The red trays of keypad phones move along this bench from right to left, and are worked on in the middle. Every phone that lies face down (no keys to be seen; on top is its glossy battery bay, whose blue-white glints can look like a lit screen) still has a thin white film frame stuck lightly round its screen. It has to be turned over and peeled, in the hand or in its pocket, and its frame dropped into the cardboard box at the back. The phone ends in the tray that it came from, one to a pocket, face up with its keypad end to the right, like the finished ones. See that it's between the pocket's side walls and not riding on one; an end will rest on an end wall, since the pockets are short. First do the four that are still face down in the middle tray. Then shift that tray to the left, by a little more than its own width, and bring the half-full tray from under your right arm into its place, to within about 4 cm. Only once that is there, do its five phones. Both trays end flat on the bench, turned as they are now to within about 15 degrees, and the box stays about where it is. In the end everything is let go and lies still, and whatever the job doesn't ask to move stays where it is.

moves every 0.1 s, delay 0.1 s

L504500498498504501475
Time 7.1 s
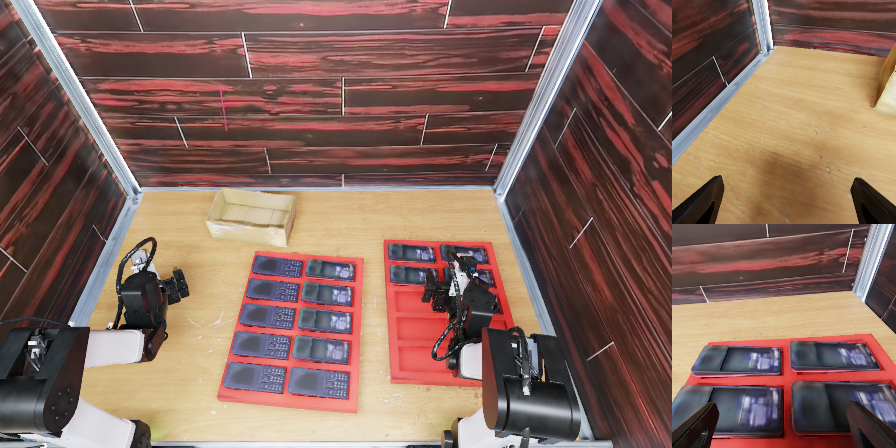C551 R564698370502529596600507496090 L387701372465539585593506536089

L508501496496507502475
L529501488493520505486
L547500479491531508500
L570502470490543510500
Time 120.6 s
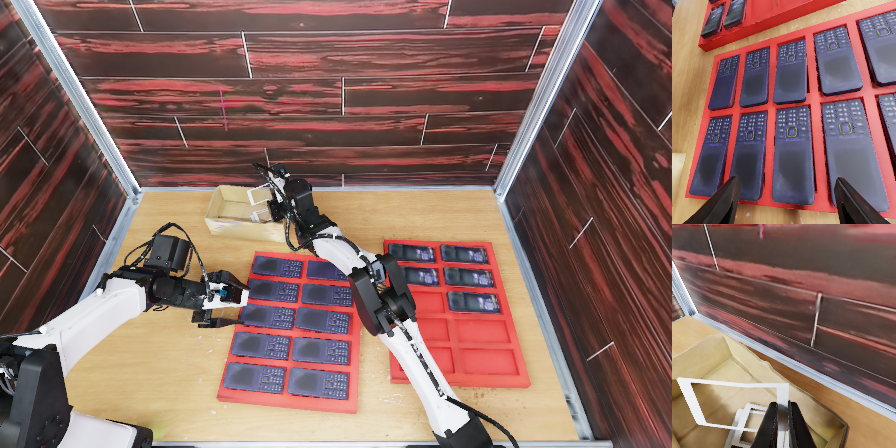C551 R454690432446524581583502555006 L448691345574566514491531405065

R498485500504501502494
R500488500
R501490501
R502493500
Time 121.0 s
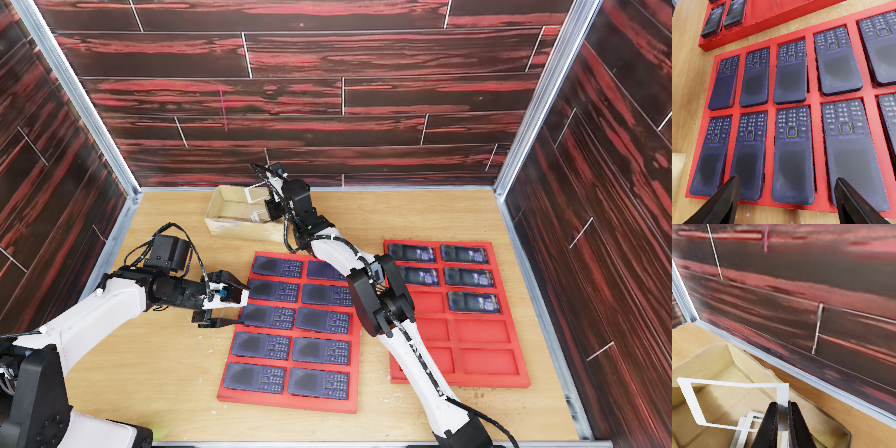C551 R453688432446521582584501555006 L448691345574566514491531405065

R501494500
R501494500
R501494500
R501494500
R501494500
R501494500
R501494500
R501495500
R500496500
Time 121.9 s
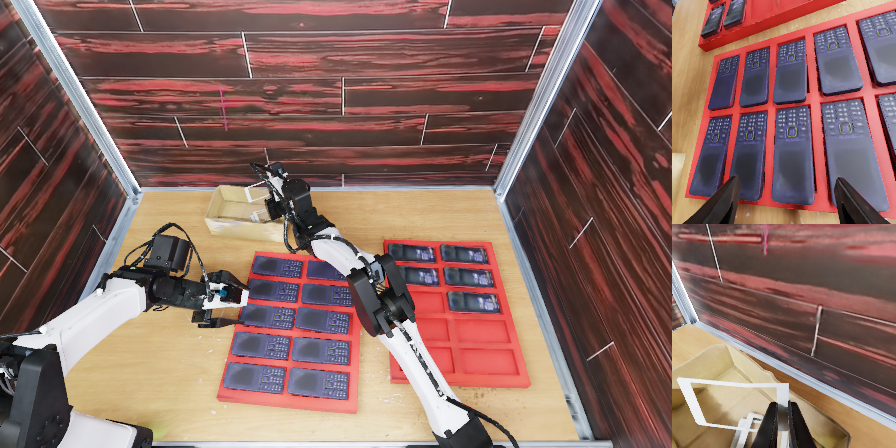C551 R453687432446520582584501554006 L448691345574566514491531405065

hold
hold
hold
hold
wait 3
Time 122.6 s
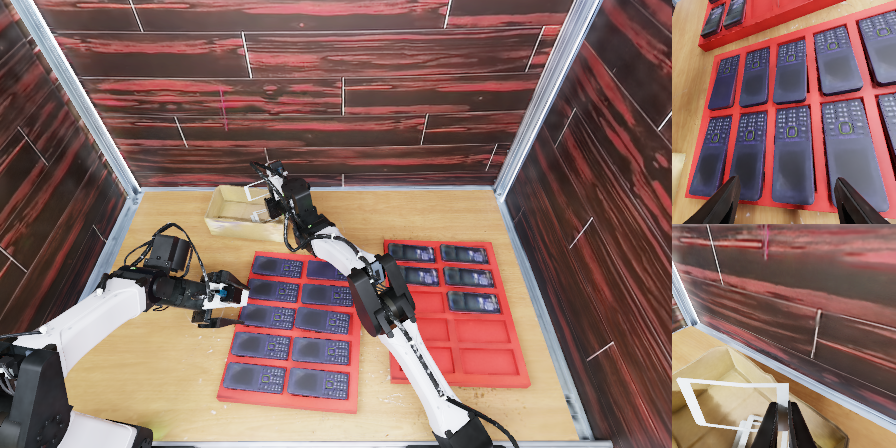C551 R453686432446520582584501554006 L448691345574566514491531405065

hold
hold
hold
hold
R500500500500500500540
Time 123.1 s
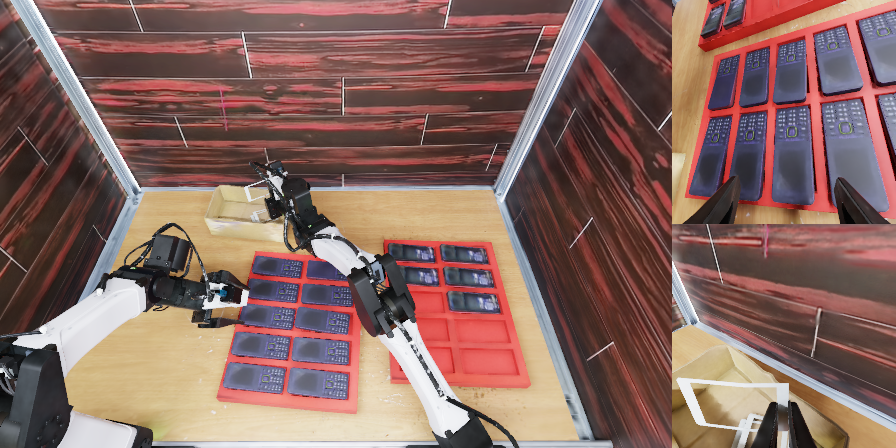C551 R453686432447520582584501554006 L448691345574566514491531405065

R500501500500500500540
R500501500500500500531
R500501500500500500506
hold
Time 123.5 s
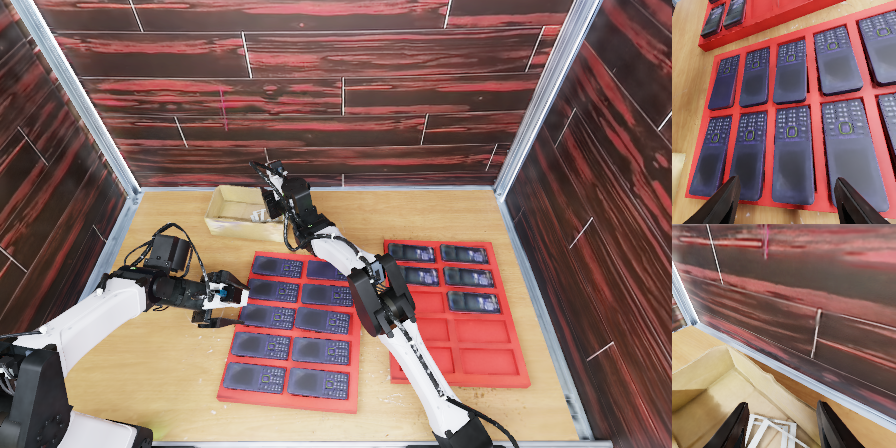C551 R453686432446520582584501554048 L448691345574566514491531405065

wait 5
R500499500
R500497500
R501486500502500501500
R501474500503500502500
R511470492499501501500 L500500500498499500500
R521467485494503500500 L500500500497497500500
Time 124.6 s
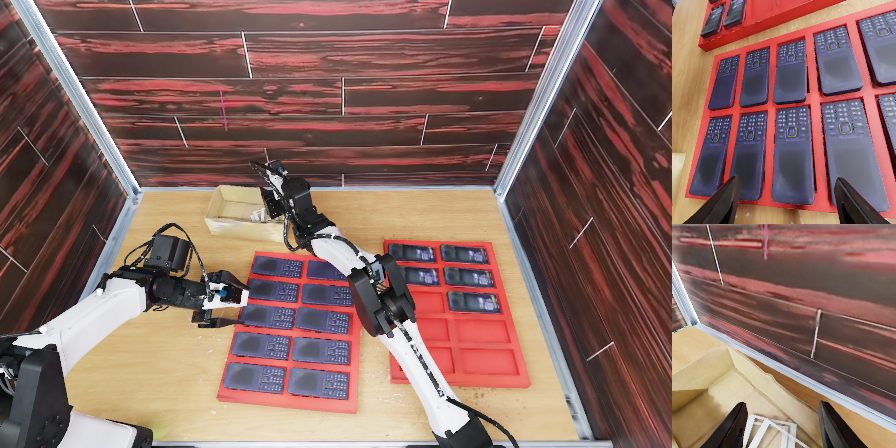C551 R453685432446520582584501554049 L448691345574566514491531405065

R542476469486506497500 L507501500487490504500
R558488460480508496500 L514501500477483507500
R574506454476512495500 L527501503467473513500
R581517454475514495500 L534500507460463519500
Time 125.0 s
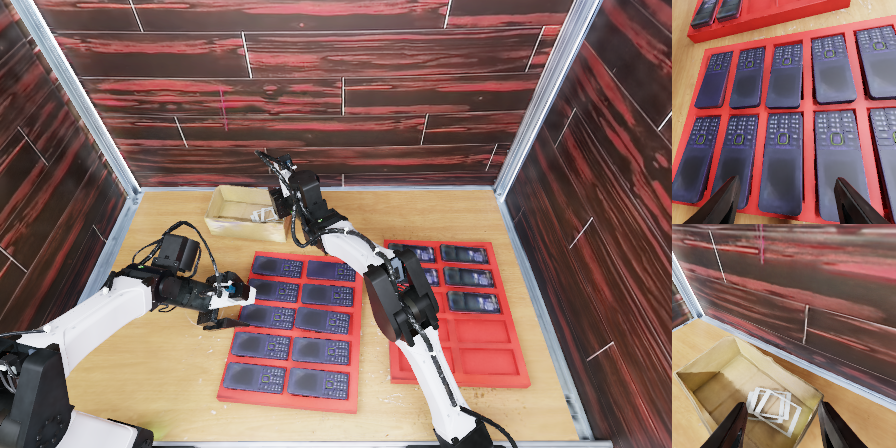C551 R464676420450531581586504551049 L453692344571569509496517402065

R582527452475515494500 L539502508460454523500
R580531450475516495500 L538504507461448526500
R579530448477517496500 L535506506467441527465
R579528446478518496500 L534506508473437528465
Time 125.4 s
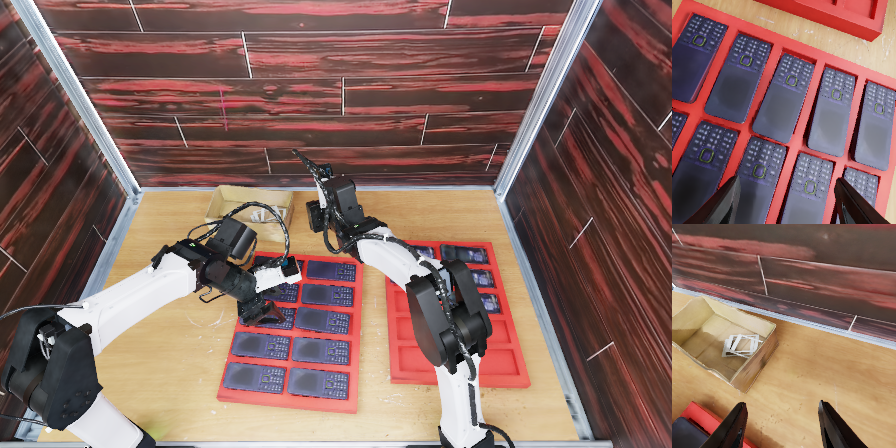C551 R490678405464551578592509537049 L470691345554584502529483406057

R580526445479519497500 L533506508481434526482
R580525445480520498500 L532504510487431525500
R580527444481521499500 L531504511495431521500
R579529443481522499500 L532503513501432518500
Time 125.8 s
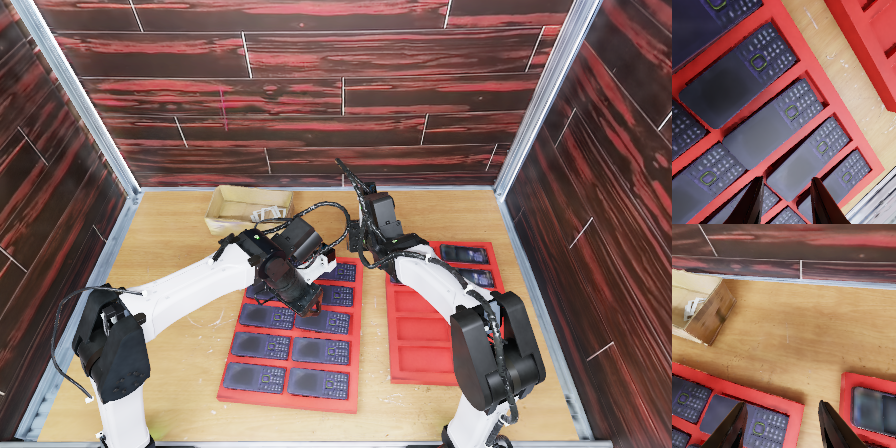C551 R515681389479564574598512517049 L487692344531595506577478440031

R578529442481524499500 L531508512505444513500
R578529441482525499500 L532512513507456510500
R573528444484525500500 L528526513506472508500
R567528446485524500500 L529535514505484507500
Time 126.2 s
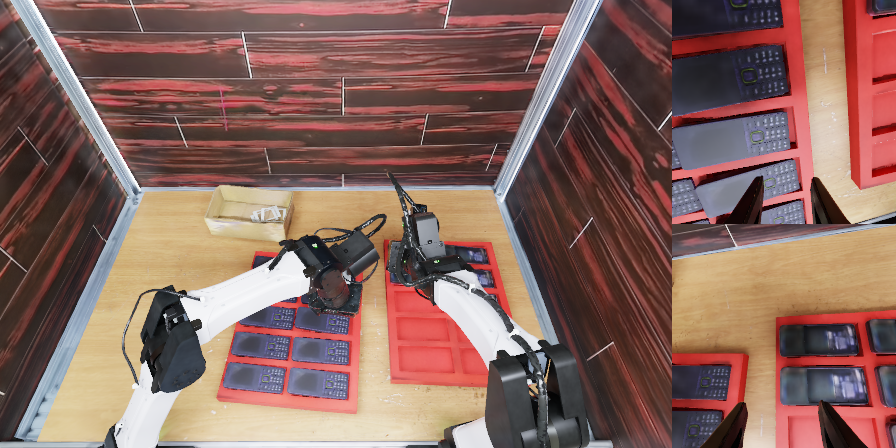C551 R540685373496573568599513492049 L503695345516597517597487482031

R547524460488518500500 L519539512503491508500
R530522470490513500500 L512536511503495508500
R515519482492507500500 L503522509503497506500
R508517487493504500500 L498509509504498505500
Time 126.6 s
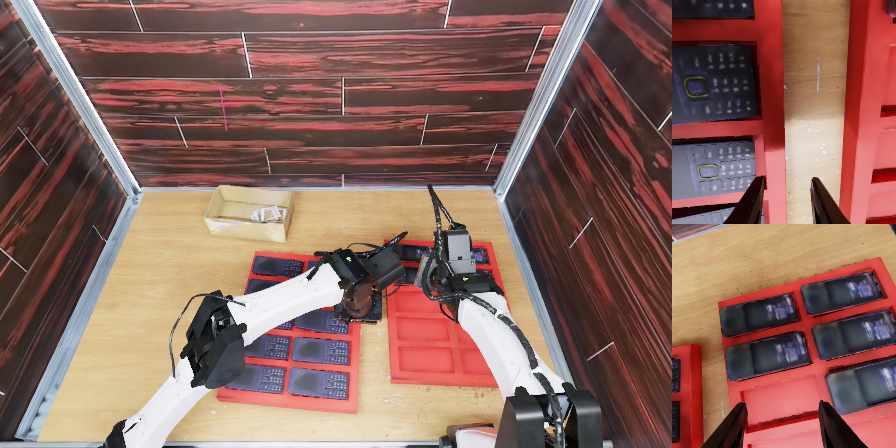C551 R554687363507577563596513474049 L512708346510598517599491490031

R506515490494503500500 L497500509505498503500
R504514491495503500500 L497498509505498503500
R504514491495503500500 L496500508505498503500
R504513491495502500500 L496500508505498504500
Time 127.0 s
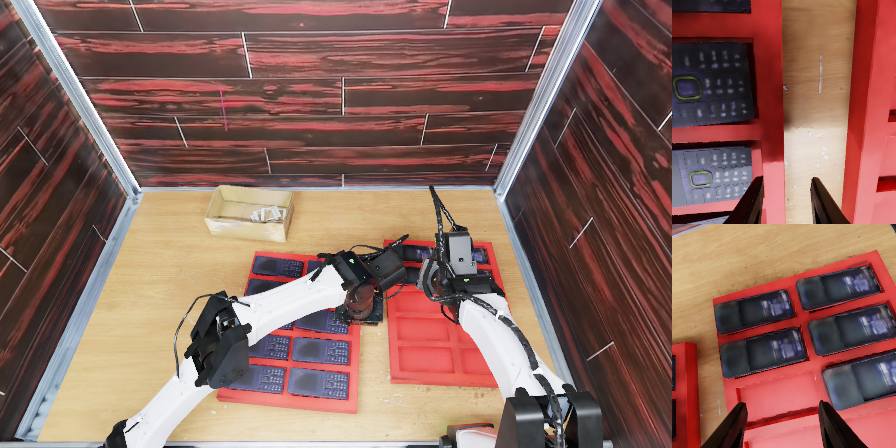C551 R555688362507578562595513473049 L512709346510598516599492491031

R504510493496502500500 L496500508505498504500
R503506496497501500500 L496500507504499503500
R501504498 L497502504502499503500
R500503499 L497502502
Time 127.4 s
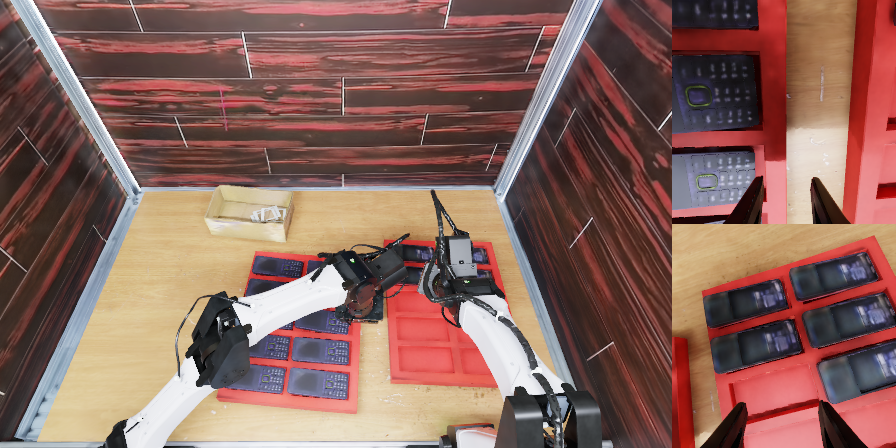C551 R555691360508580559595512471049 L511709348508598520599494492031

R500502500 L498502501
hold
hold
hold
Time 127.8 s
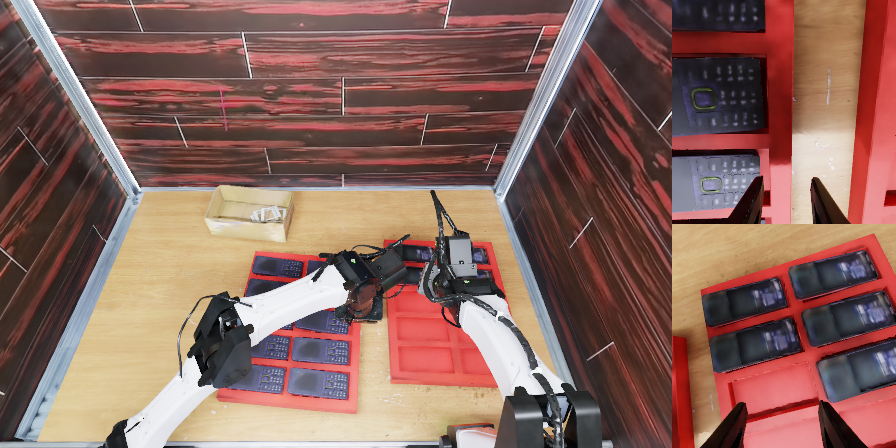C551 R556691360508581559595512470049 L511709348506598521600496492031

hold
L501499498
L502500497
L501502497
L501505496
L499510496498500502500
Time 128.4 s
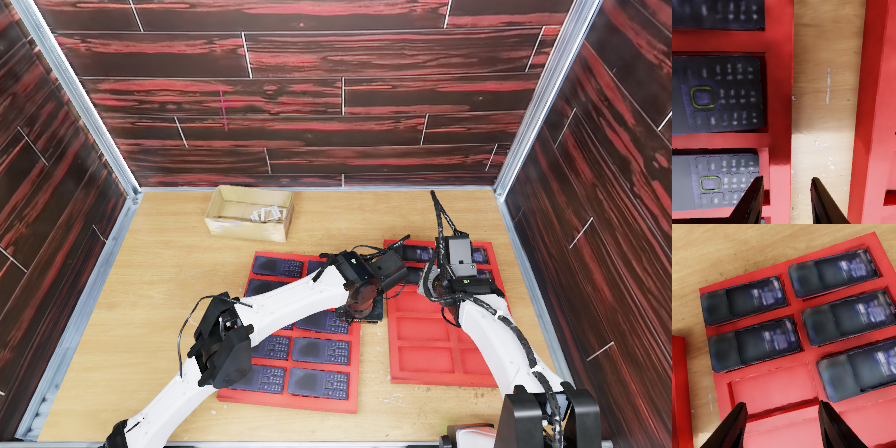C551 R556691360508581558595512470049 L511710348505598521600496492031

L498514496498500503500
L499516497498500503500
L500519498498500503500
L500516498498500502500
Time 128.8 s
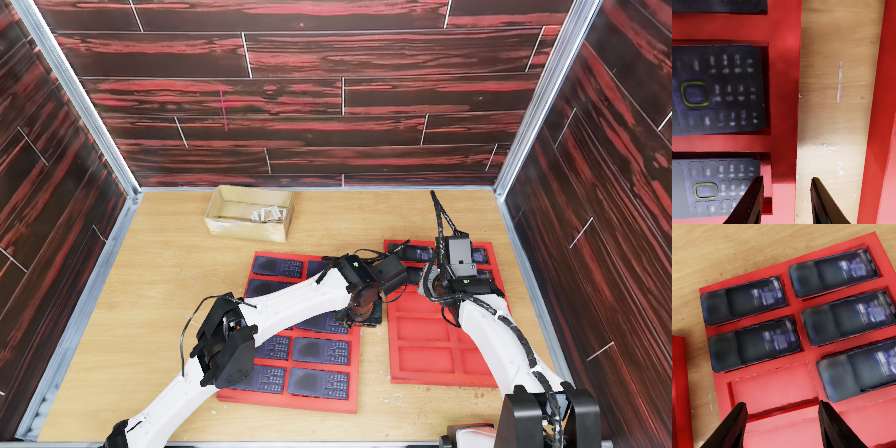C551 R556691360508581558595512470049 L510713347503598519600499492031

L500513499
L501507499
L500506499
L499505499
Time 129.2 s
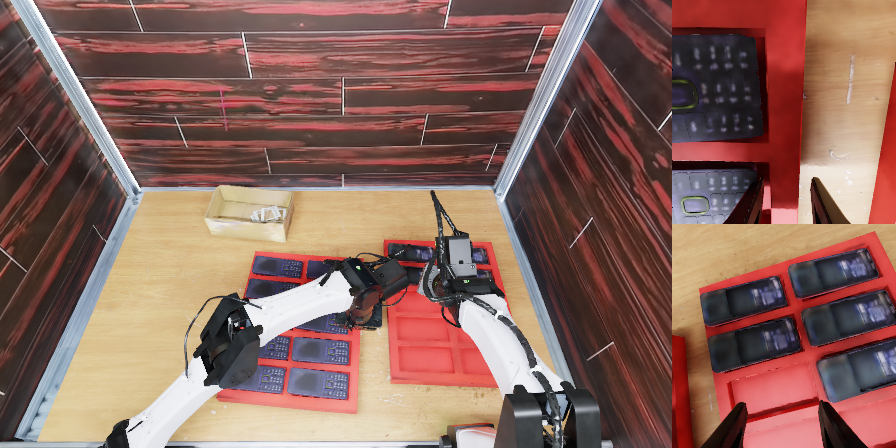C551 R556691360508581558595512470049 L510716347501598518600500492031

L499505498
L499505499
L499505498
L499504499
L499502499
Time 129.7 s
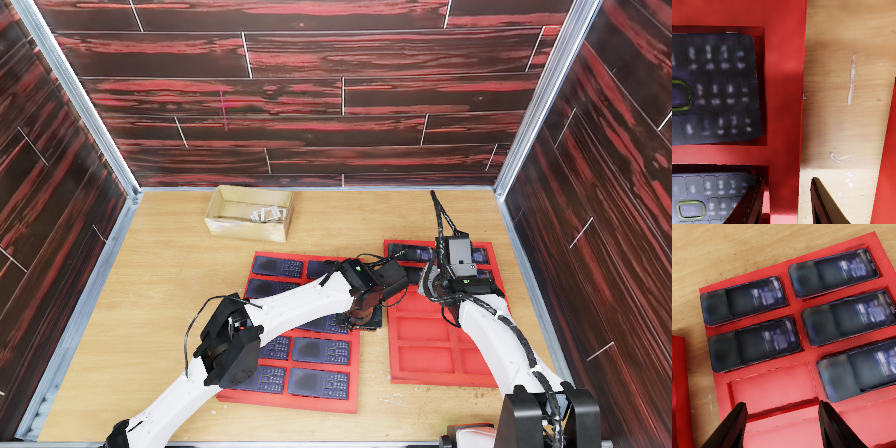C551 R556691360508581558595512470049 L510717347501598518600500492031

L499502499
L499502499
L499502499499500501469
L498502498499500501469
L501502499499500500482
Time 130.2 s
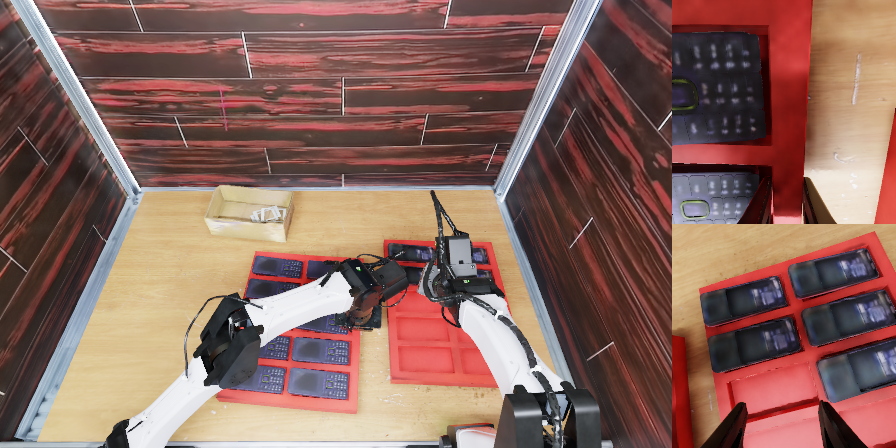C551 R556691360508581558595512470049 L509717346500598518600501492019

L501502499499500500482
L501498499499500500482
L501495499
L497492499499501499490
L492490500500501498490
L476490500
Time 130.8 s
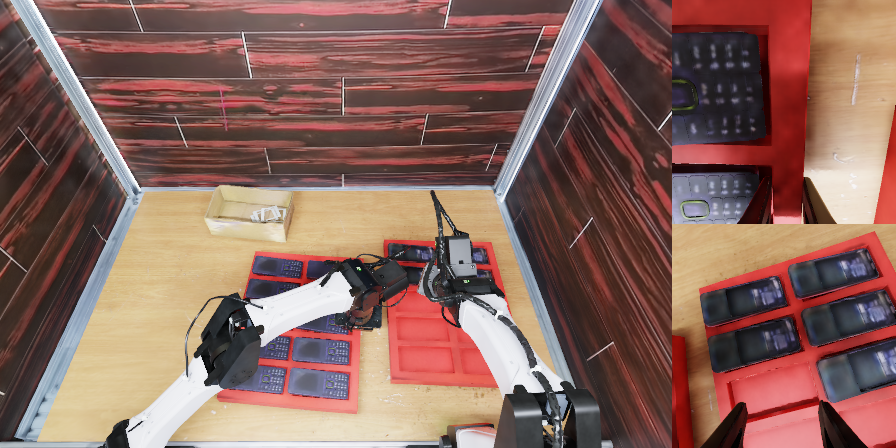C551 R556691360508581558595512470049 L510717347501598518600501492019

L462490499500502498490
L446490500
L435489505
L429489510499498502490
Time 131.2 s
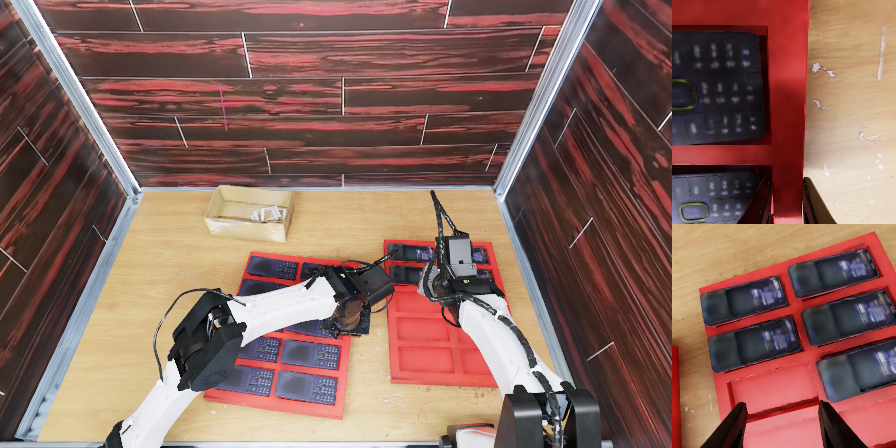C551 R556691360508581558595512470049 L502717343505598519599497487019

L426489512499497503490
L427488511500498503490
L500500500500500500490
L500500500
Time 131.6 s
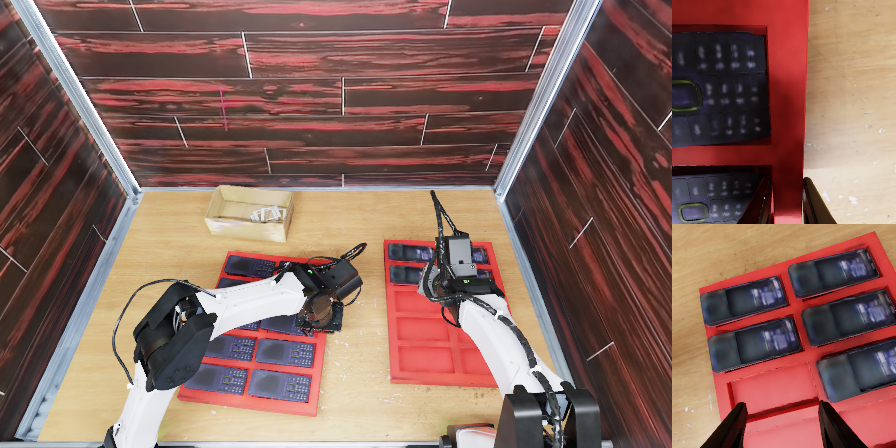C551 R556691360508581558595512470049 L488717345506598517599496488019

L508499503
L506499504
L506499504
L506499504
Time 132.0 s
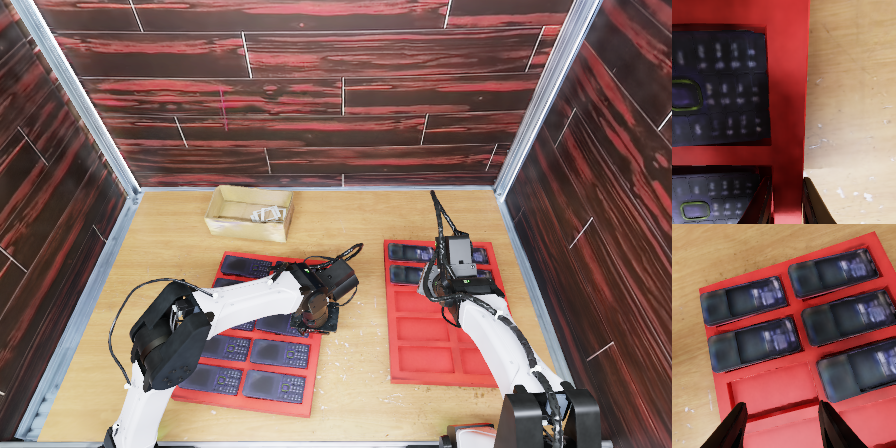C551 R556691360508581558595512470049 L487717344503599516599499488019

R500500500500500500487 L506497504501498499490
R500500500500500500487 L506494504
R500500500500500500492 L505490504
L504486504502499497490
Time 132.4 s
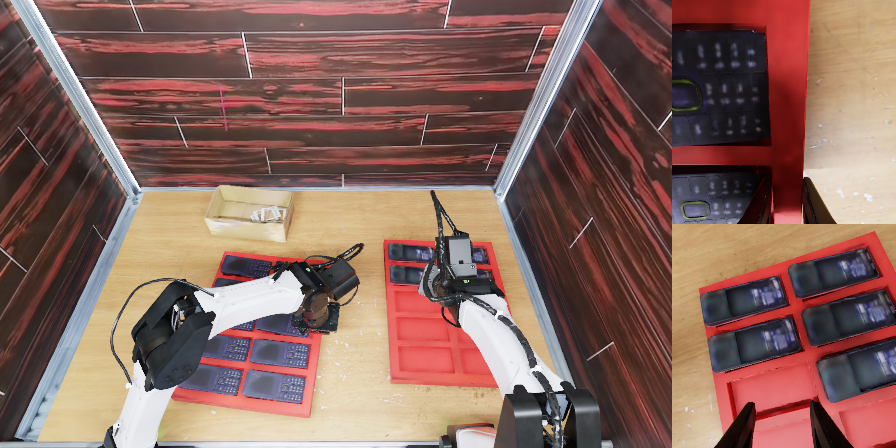C551 R556691360508581558595512470037 L487717344502599515599500488019

L496486504502500497490
L489486504503500497490
L476486503503500497490
L464486502502500497490
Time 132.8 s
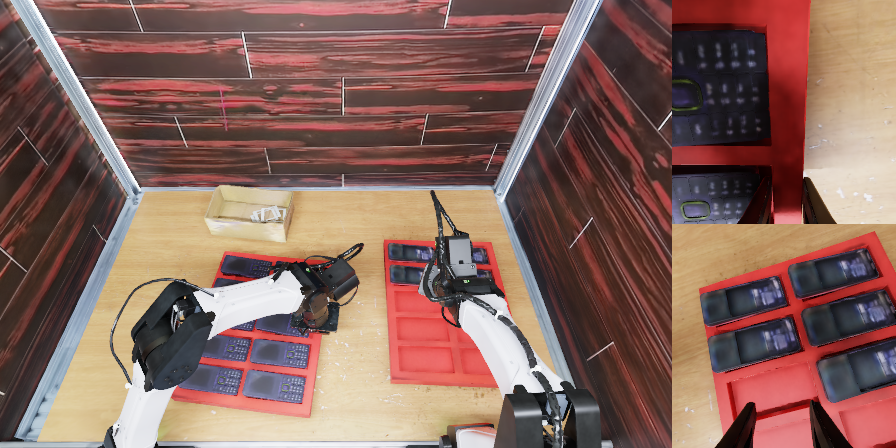C551 R556691360508581558595512470036 L487717344503599516599498488019

L454486504
L447486507
L444485507
L444485505
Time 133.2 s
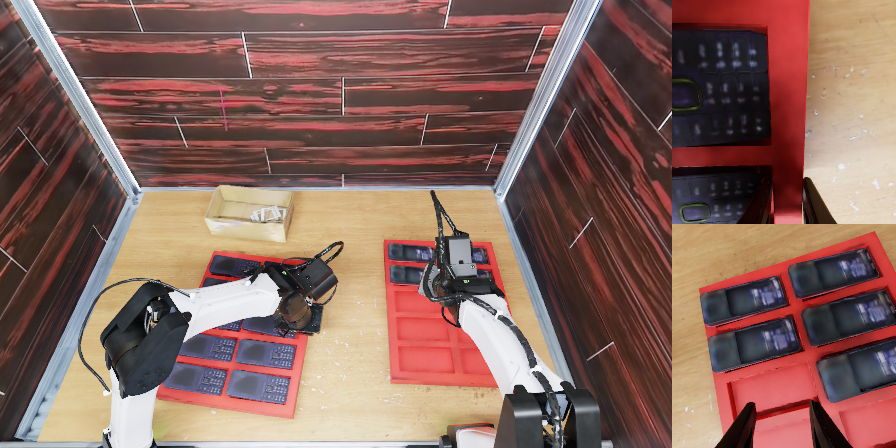C551 R556691360508581558595512470036 L477717344507598516599495487019

R497500500501499500500 L445485504
R493500500502498500500 L447484504
R477503500501493499500 L447484503
R463506500501488499500 L448484503
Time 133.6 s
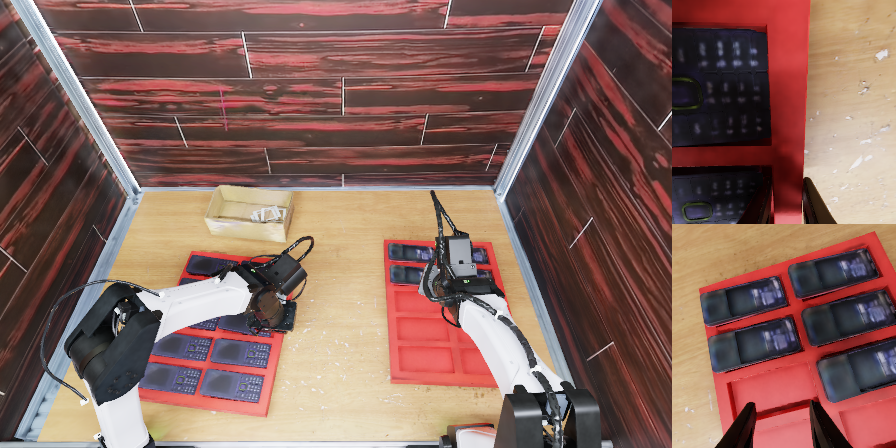C551 R555691360508581558595512471036 L462717345507599515599495488019

R447520499496483498500 L449484503503500501490
R442534499491482497500 L451483503503500501490
R451545498487485495500 L452483504503500500490
R462544499487489495500 L453483504503500500490
